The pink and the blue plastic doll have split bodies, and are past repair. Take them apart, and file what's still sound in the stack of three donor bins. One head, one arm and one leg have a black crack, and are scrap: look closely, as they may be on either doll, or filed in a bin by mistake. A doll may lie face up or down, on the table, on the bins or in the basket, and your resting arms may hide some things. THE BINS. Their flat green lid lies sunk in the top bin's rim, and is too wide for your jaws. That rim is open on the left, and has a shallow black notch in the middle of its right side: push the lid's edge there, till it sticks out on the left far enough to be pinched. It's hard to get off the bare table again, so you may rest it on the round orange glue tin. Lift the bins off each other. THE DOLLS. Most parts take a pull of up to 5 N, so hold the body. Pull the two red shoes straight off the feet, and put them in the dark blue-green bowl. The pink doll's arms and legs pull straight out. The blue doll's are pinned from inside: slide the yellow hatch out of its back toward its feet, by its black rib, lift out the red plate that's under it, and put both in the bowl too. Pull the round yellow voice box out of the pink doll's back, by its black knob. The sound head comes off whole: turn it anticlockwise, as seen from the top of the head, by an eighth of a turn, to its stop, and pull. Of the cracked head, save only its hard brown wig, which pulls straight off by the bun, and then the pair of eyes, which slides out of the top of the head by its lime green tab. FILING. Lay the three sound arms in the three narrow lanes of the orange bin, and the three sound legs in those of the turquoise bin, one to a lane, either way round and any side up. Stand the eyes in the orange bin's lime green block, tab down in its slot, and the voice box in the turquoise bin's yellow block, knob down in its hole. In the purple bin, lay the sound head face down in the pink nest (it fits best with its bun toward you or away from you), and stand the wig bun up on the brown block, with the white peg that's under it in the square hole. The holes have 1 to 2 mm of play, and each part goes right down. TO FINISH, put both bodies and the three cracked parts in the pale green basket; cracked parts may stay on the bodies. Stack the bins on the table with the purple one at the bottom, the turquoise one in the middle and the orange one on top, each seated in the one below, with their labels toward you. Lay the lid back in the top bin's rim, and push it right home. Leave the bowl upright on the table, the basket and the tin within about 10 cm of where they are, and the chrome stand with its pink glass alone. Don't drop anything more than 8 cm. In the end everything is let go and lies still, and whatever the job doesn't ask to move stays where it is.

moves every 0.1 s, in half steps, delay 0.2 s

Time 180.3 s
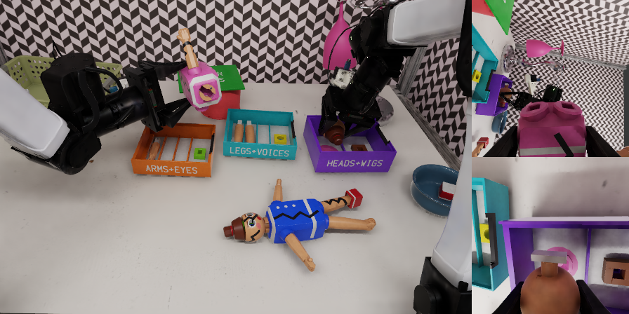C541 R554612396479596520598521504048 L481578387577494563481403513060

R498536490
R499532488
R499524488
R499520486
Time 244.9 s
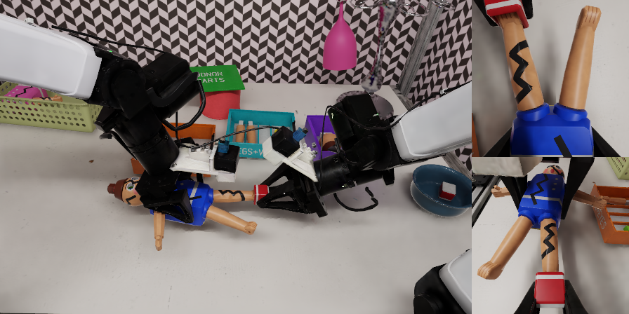C541 R512609346412548500498495600022 L486610342542591497483505402060

R508510496498502496490 L469516487493496514490
R506508498 L473516487495498512490
R504506498 L482512489496498508490
R504506498 L492504494
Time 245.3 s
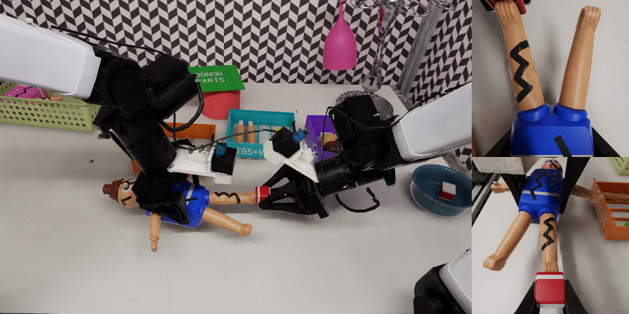C541 R513610346413550501499496600022 L483611342537593496484502401060

R502506496 L502496500
R502506496 L506494502
R500504496 L506494502
R500504496 L506494502
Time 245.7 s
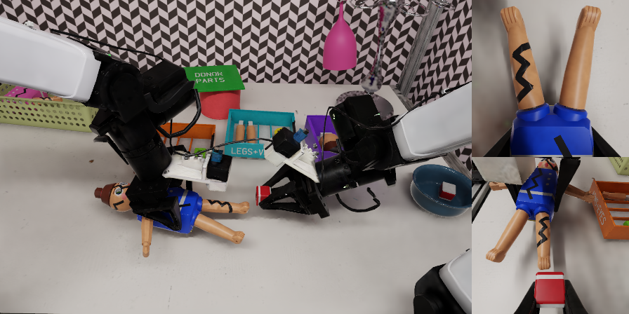C541 R513610346413550501499496600022 L482613340535594495485501401060

R500504496 L506494502
L506494502
L506494502
L506494502
L506494502
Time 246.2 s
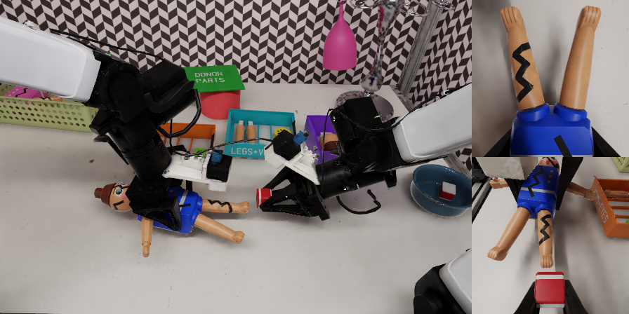C541 R514610345414550501499496600022 L482613340535594495485501401060

L506496502
L504496502
L504498502
L504498500
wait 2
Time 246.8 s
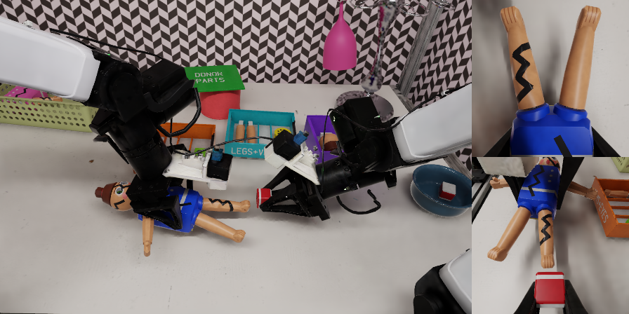C541 R514610345413550501499496600022 L482612341536593496485501401060

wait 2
R508502496492506496490
R518506493484510493490
R538504492475524487490
R556498493467534484490
R580490496461548480490
R594488496455558478490
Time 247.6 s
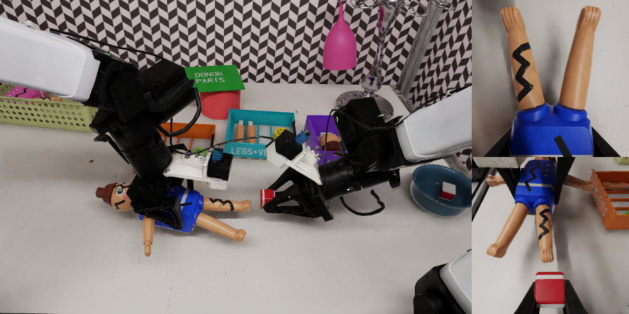C541 R518610346416554505507502600022 L482612341536593496485501401060

R608488499449566474490
R612484501447570474490
R618478507447574474490
R620476507447576474490
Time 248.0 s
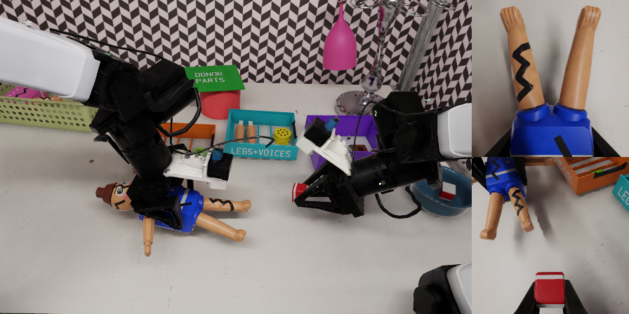C541 R533608348427565520539517590022 L482612341536593496485501401060

R622478504447576474490
R622480500447578474490
R622482498447578474490
R624486498447580476490
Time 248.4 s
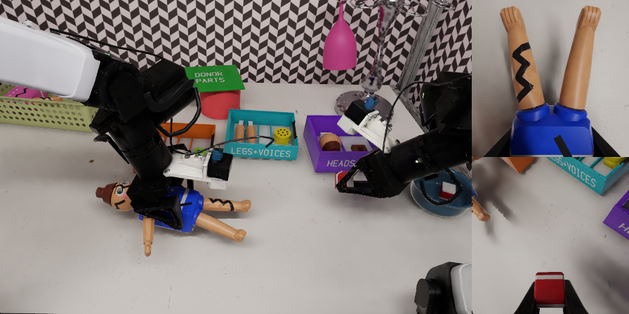C541 R553604352446579530573526563022 L482612341536593496485501401060

R626490498445580475490
R626492498447582476490
R626492498447582474490
R626494498449582474490
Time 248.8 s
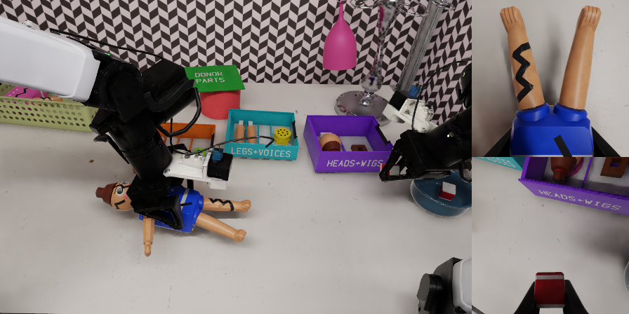C541 R572602355469591528594525523022 L482612341536593496485501401060

R626500502453580474490
R624506504457578474490
R610518505463566476490
R598528508469558479490
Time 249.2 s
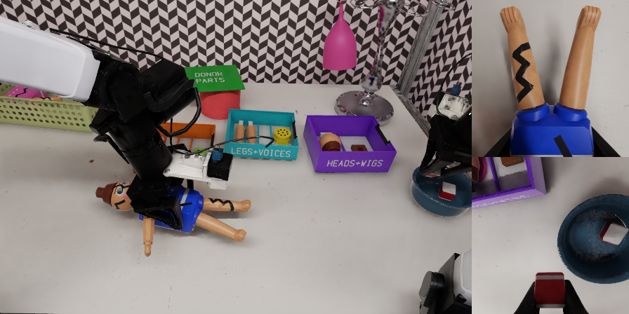C541 R591603358489598515597514481022 L482612341536593496485501401060

R568542503479542485490
R548550500484530489490
R528552495490518492490
R517558489492512496490
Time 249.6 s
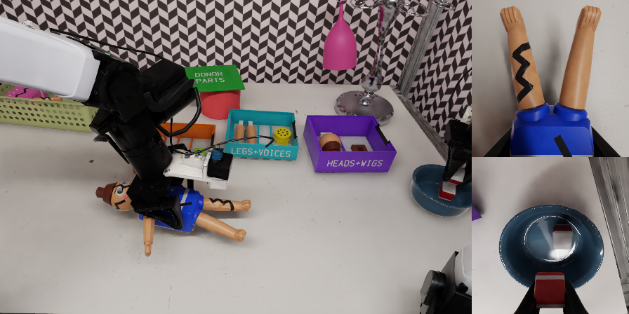C541 R602609359497600504591504459022 L482612341536593496485501401060

R509550484492508498490
R509536488494506498490
R510518494496504498490
R510510494496504498490
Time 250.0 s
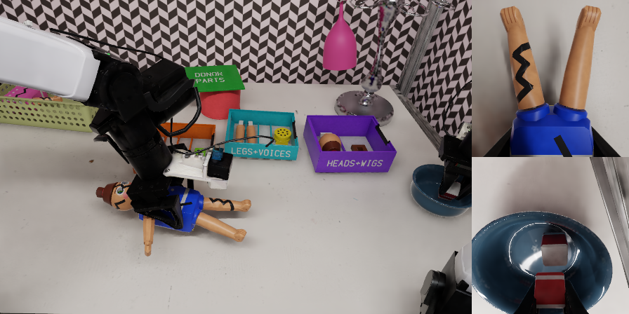C541 R602617358498600501590503456022 L482612341536593496485501401060

R508506492496504498490
R508506490494504498490
R506506490494504498490
R504506490494504500490
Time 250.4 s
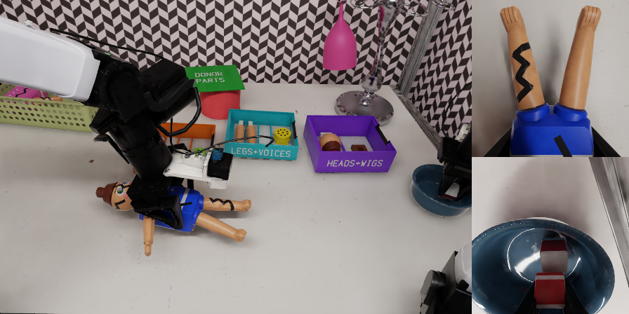C541 R603617359499600502590502456022 L482612341536593496485501401060

R502504492496504500514
R502502494496502500510
R500502494496502500508
hold
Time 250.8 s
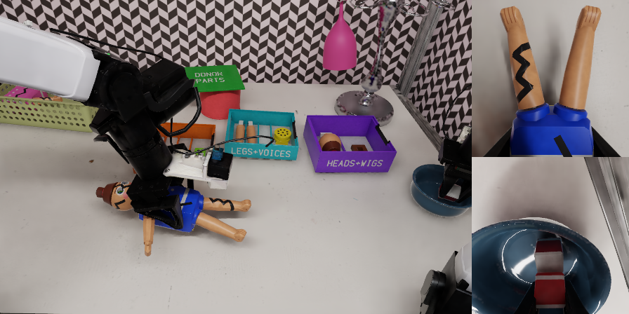C541 R604618358499600501589501455033 L482612341536593496485501401060

hold
hold
hold
hold
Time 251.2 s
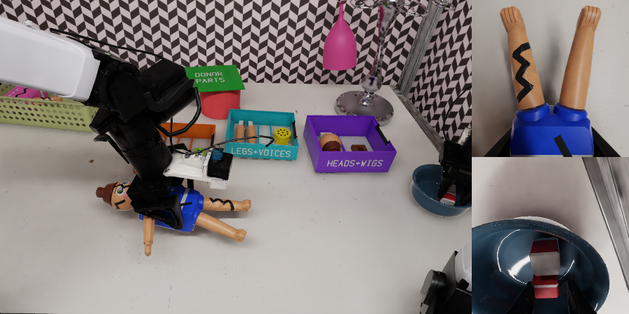C541 R604618357499600499589500454032 L482612341536593496485501401060

hold
R500498504
R500498504
R500498504
R500498504
R500498504
R500498504
R500498504
R500498504
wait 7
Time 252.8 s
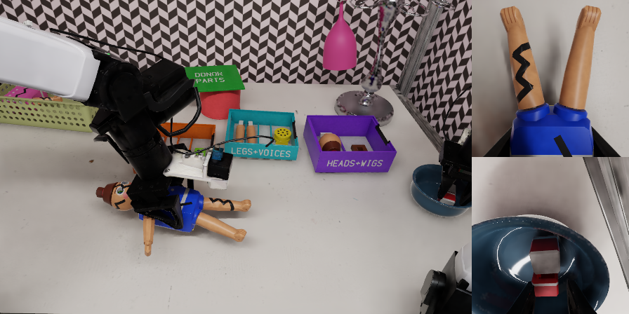C541 R604618357499600499589500454032 L482612341536593496485501401060

hold
R500496498 L496492498494494500490
R498492496 L494486496490486502490
R496480494 L490472502482470499490
R496470492 L484462507476458497490
R498456500504496500500 L477454517468440495490
R500446510506494500500 L475450523464428492490
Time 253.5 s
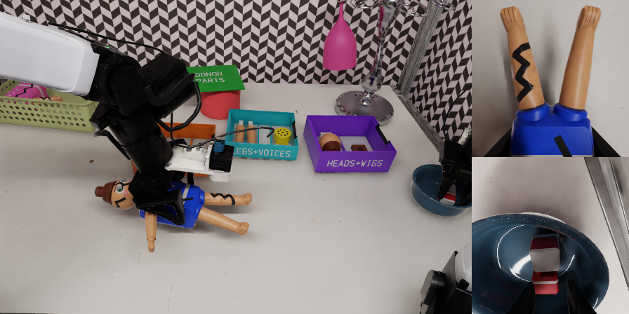C541 R603617357499600498589500454032 L482609342537593495495497400060

R482444509514484499500 L475450525460420490490
R462450506520476501500 L475452525456414490490
R432450497526462501500 L477454525454412490490
R410454494530452503500 L479456527454412488490
